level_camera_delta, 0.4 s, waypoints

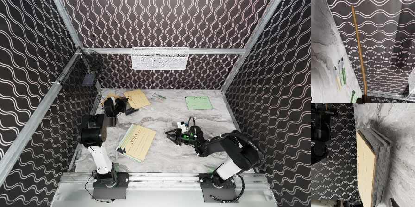R 84 777 362, -91 25 32, 24 97 -9, 46. L -211 735 624, 43 18 89, 10 -98 15, 3. Camera 879, 0 78 63, 100 0 0

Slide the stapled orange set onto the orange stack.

R426545430500506502501 L359542530495430516497
